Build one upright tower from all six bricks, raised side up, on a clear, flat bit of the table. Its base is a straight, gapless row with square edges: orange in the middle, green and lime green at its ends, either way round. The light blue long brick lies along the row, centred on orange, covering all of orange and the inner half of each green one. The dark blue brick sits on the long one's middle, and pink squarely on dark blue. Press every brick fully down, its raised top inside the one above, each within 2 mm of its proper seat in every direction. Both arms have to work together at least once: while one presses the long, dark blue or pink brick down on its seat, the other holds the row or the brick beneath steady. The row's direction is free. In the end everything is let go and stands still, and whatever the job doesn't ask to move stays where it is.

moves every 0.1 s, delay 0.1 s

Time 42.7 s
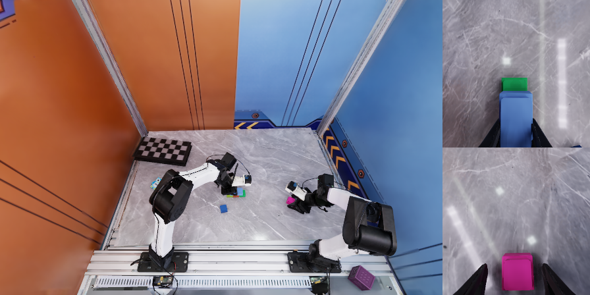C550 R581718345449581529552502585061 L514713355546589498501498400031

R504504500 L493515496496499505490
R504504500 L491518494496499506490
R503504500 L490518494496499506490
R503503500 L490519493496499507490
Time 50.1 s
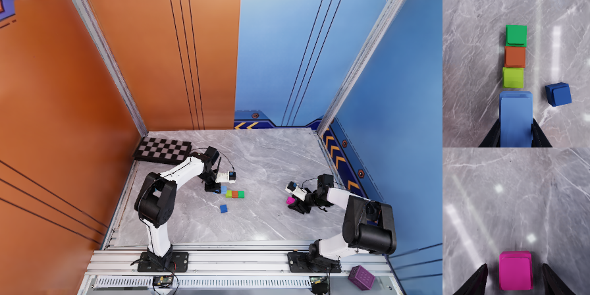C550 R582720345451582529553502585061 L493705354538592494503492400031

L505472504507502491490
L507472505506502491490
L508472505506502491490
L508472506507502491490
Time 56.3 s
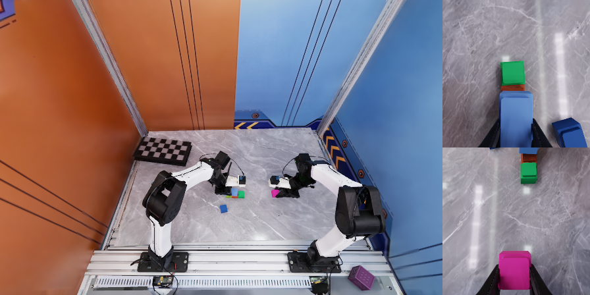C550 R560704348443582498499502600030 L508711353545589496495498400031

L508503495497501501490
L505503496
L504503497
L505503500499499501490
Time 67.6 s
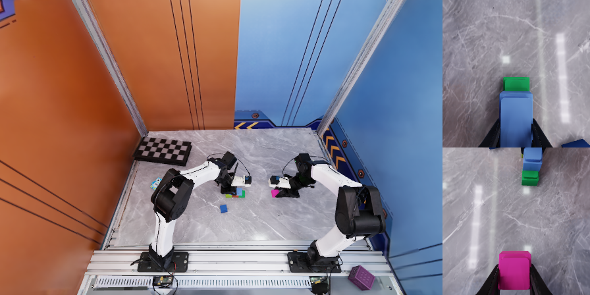C550 R560704348443582498499502600031 L513713355543590495495497400031

L500464501
L497460503
L492459503503501497490
L482463502503501497490
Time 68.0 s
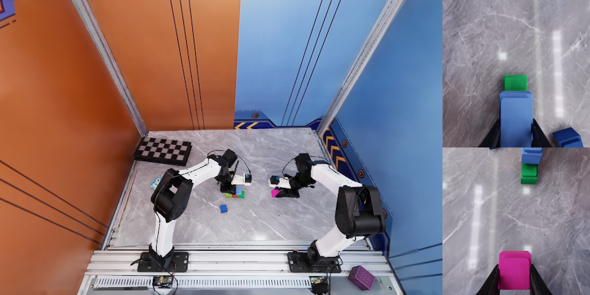C550 R560704348443582498499502600031 L512710354540591493495494400031

L474463503504501496490
L470463506506501495490
L470468503505502494490
L478473500504503495490
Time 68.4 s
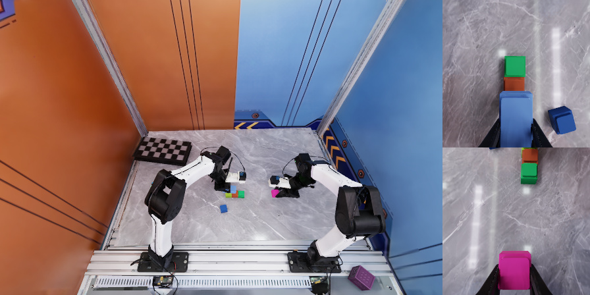C550 R560704348443582498499502600031 L504706355539592493497494400031

L483476499504503494490
L488476498504503494490
L489475498504503494490
L492474500504503493490
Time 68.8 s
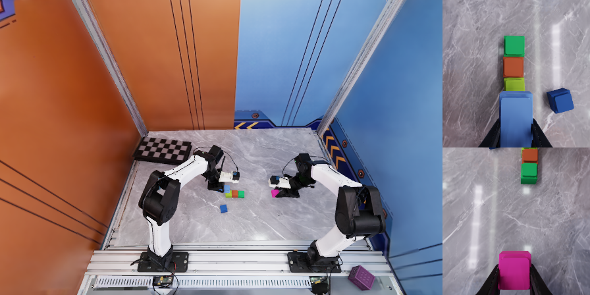C550 R560704348443582498499502600031 L497705355538592493497494400031

L494475500504503493490
L496476499504502493490
L496476498504502493490
L495476499504502493490
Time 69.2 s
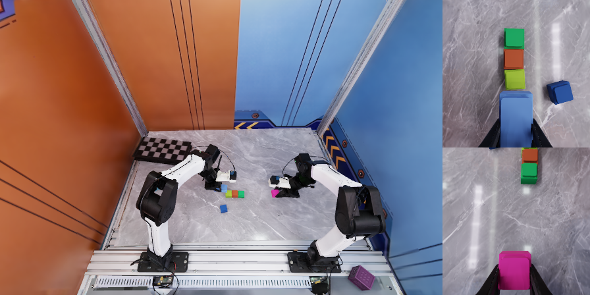C550 R560704348443582498499502600031 L494704355538592493496494400031

L496476500504502493490
L498477500504502493490
L501477499504502493490
L503477499504502493490
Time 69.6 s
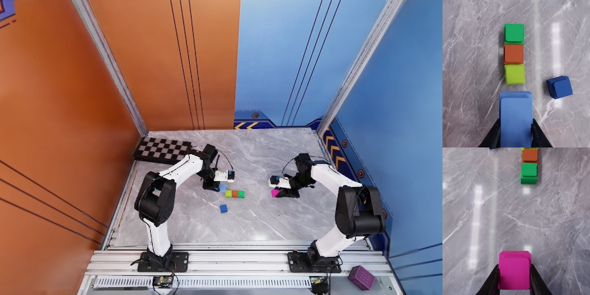C550 R560704348443582498499502600031 L492704355538592493496494400031

L503477499504501493490
L503477500504501494490
L503480500503501494490
L502487500502501496490
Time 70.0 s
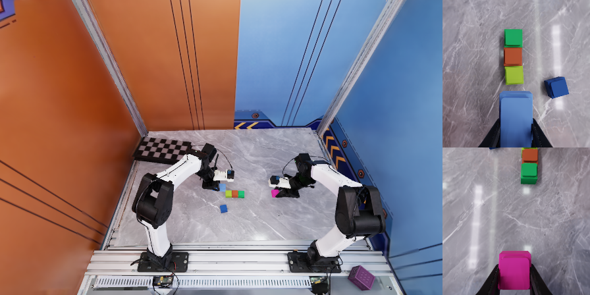C550 R560704348443582498499502600031 L493699355542591495495497400031

L502495501
L501499501
hold
L500499502
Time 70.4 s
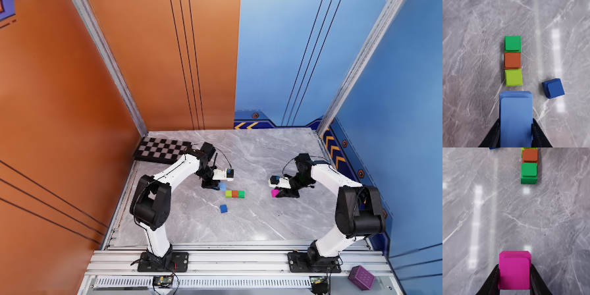C550 R560704348443582498499502600031 L493698354544590495494497400031

L500499502
hold
L500500502
L501499502
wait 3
L499502500
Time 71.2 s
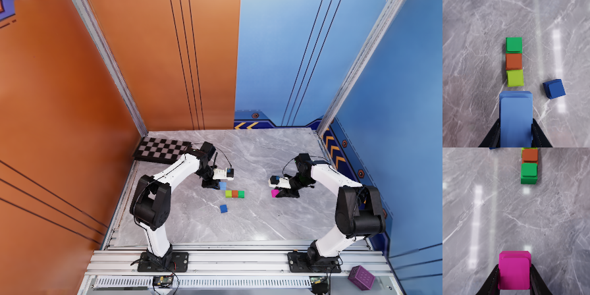C550 R560704348443582498499502600031 L493698355544590496494498400031

L499502500
L501505499
L503508498
L509515495500498501490
L515523493499497501490
L520528492499496501490
L522527496500497501490
L518525500500497502490
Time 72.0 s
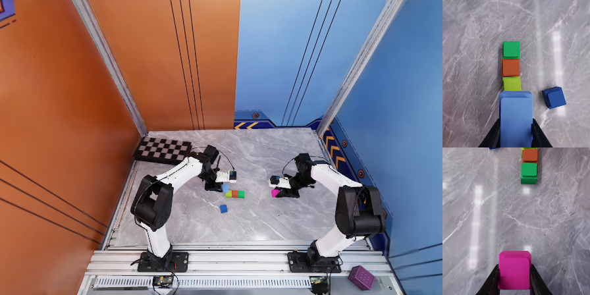C550 R560704348443582498499502600031 L498702353545589496496498400031

L515524502500497502490
L513523502499497503490
L511521501499498503490
L510520500499499503490
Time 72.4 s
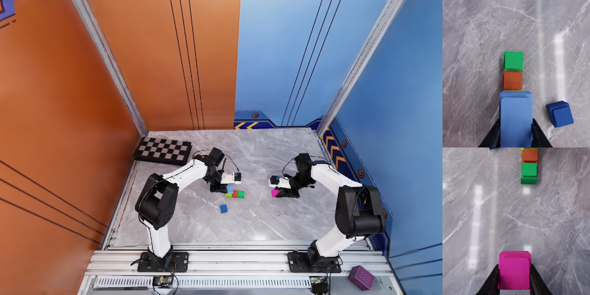C550 R560704348443582498499502600031 L502705354545589497497498400031

L507516500
L507513501
L508513501
L509514501
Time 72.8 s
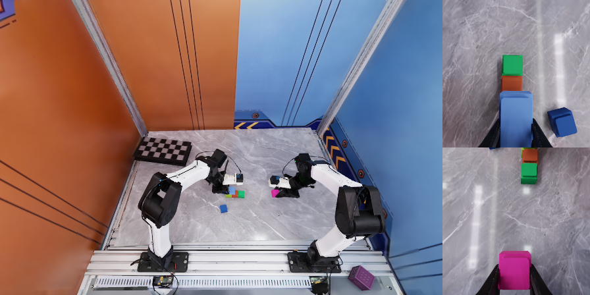C550 R560704348443582498499502600031 L504707353545589497497497400031

L508513502
L507511503
L506509503
L505508503
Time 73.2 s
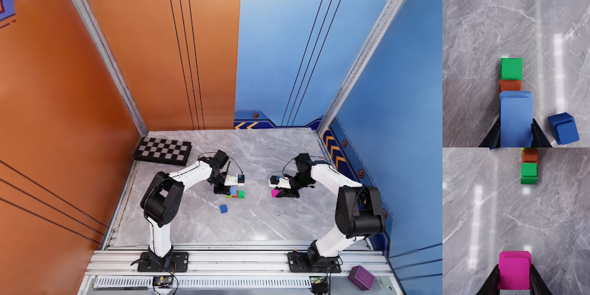C550 R560704348443582498499502600031 L506708353545589496498497400031

L504509502
L503509502
L503509502
L502509501
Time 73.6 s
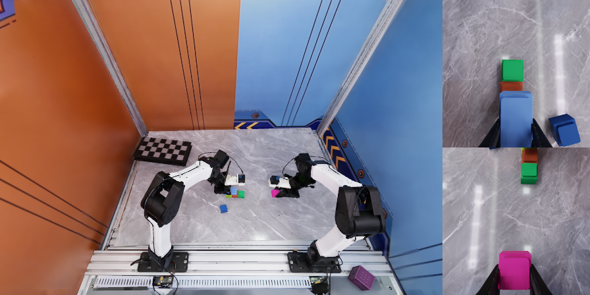C550 R560704348443582498499502600031 L506709353545589496498497400031

L502507501
L501504501
hold
hold
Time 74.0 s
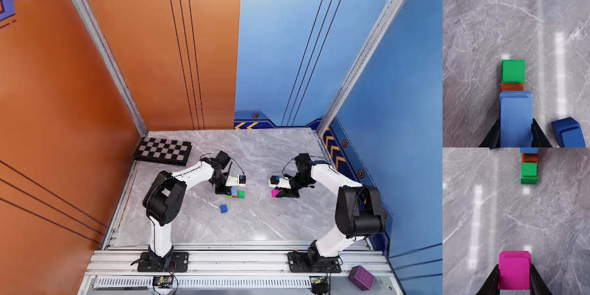C550 R560704348443582498499502600031 L507710354543590497498497400031

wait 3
L502501498
L504501498
L508502497498500499490
L510503497
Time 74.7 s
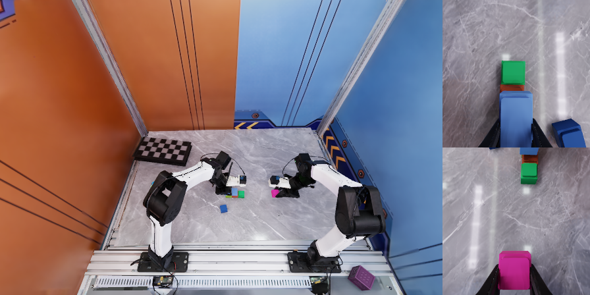C550 R560704348443582498499502600031 L507711353543590497498497400031

L509501499
L509500500
L508499503
L508499504501500499490
